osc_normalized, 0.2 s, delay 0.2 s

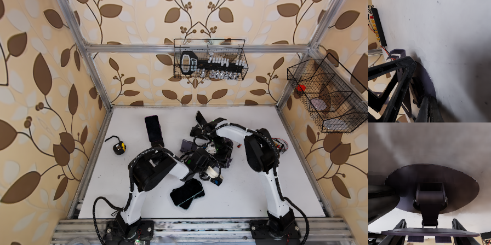R 310 -145 24, -19 -35 -92, 88 -48 0, 58. L 302 -82 12, 43 -68 -60, -33 50 -80, 0. Camera -162 77 885, 65 -1 -76, -1 -100 0

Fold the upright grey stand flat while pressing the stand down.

[-0.040, -0.025, 0.014, 0.005, -0.008, -0.010, 0.66, -0.076, 0.073, 0.086, -0.008, -0.005, 0.000, 1.00]
